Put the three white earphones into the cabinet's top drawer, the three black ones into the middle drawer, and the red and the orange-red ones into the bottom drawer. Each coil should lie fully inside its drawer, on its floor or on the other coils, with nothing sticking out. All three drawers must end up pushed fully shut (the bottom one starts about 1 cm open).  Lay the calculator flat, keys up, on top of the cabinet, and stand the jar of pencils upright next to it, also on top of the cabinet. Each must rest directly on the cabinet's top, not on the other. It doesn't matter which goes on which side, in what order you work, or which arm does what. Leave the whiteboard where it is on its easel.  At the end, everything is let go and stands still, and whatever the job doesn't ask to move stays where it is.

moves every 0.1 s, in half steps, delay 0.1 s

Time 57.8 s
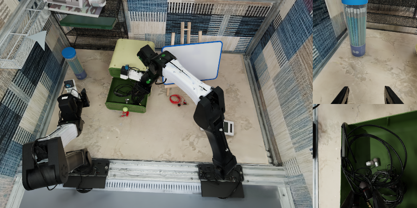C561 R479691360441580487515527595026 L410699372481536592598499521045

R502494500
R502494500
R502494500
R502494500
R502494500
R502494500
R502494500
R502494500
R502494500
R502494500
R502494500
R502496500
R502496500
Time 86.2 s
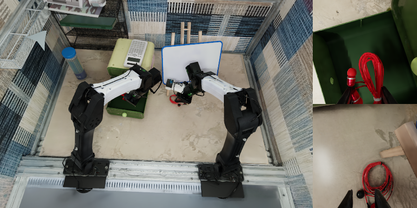C561 R532721372454588513529501596031 L471709367461589523544496590034

R483566511 L515562525516498495500
R486554503 L518556529518498493500
R490548497 L520548533520496493500
R496542492 L518540531518496493500
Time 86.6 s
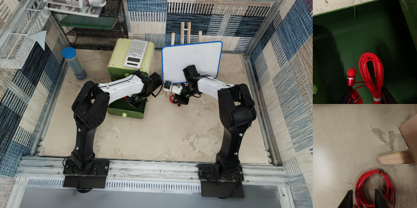C561 R530729374454588514530501596031 L472718369462588527544491589034

R495542490 L516534527516498493500
R497534488 L509524520512498495500
R497526486 L505514514508498498500
R499520484498498496495 L503506510506498498516
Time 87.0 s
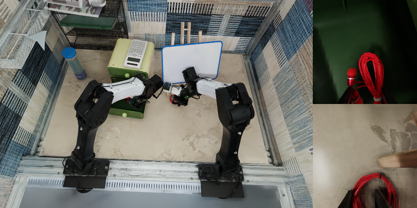C561 R530731375454587515530500596031 L474722372464588531543486589034

R499520484498498496495 L502502506504498498516
R499520484498498496494 L500502506504500498511
R499520486500500496494 L500502504
R501518486500500494494 L506486498
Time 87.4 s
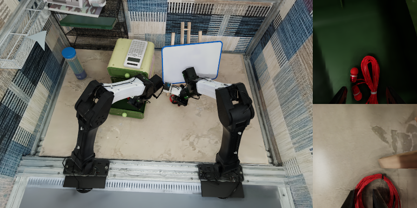C561 R529731375453587514529500596023 L474722372464588532543485589050

R503516488500500494494 L509470489
R503516488500500494494 L505446480498500502505
R505514490500500492494 L497424476494500502505
R507514490500500492494 L463402478498506508500
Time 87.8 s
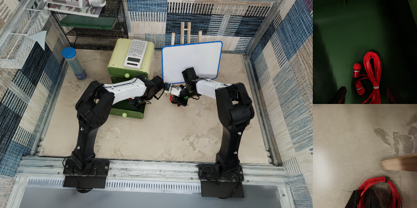C561 R528731374452586514529501596016 L476720370463588530544488589054

R507514490500502492494 L428388474503514512500
R515506481500502492495 L387382480509526524500
R523498473500502492495 L361388490514536535500
R534492460498502492495 L341408521520542545509
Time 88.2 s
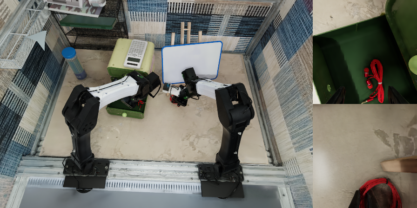C561 R528731374451586515528499596010 L463704365459584537553489584054

R543486448496502492495 L342424547529548547509
R553480437494502492495 L350440572535552546515
R556474433496500494495 L359444594541554546511
R557456437498500496507 L370444613546556544517
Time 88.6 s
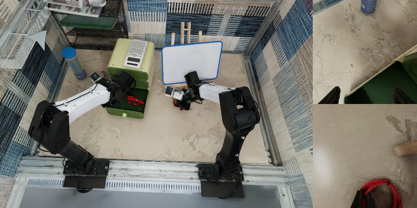C561 R534731366454588513530501595007 L435699368452570552570496571073

R553442443 L379440627552558539511
R491430452504498498500 L387436638556560535515
R433428454504498498500 L392428644562564533509
R381430456 L398422646566564530505
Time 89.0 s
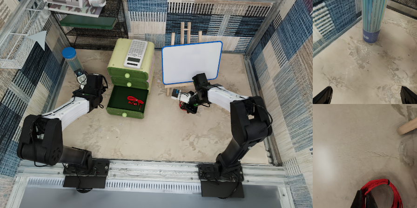C561 R536722359455588515529499596008 L411701381453556568582500557092

R362428463502502498500 L407424639566566530500
R361418488506510500500 L438420618562560527500
R362418498506514500500 L463412596557552523500
R362434502502516500500 L496402570551542519500
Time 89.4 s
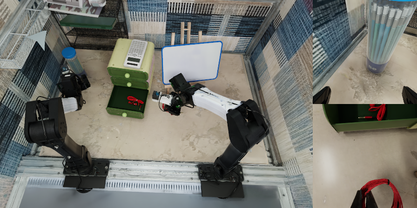C561 R510711353454587515524496597008 L394704395464542583591499541092

R364450503500516498500 L509400554545530516500
R364462507498516498500 L512410535537520512500
R363464514500514500500 L507424526529514510500
R359474526502514504500 L503434522525510509500
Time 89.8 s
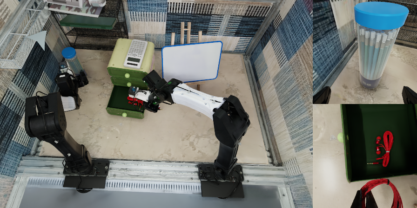C561 R485705354453587517526495596008 L395699399471533590595498532092

R360484532502512506500 L501438518523508509500
R370506541502510506500 L499446516520506507500
R378520549502508506500 L499458510516504505500
R412528545502508506500 L498472504510502503500
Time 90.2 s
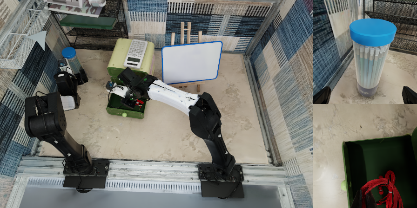C561 R460706360450584520529495596008 L396694402473525593596498528092

R436526540502506504500 L498484502
R471510522 L498492500
R483492513 L498496498
R494482504
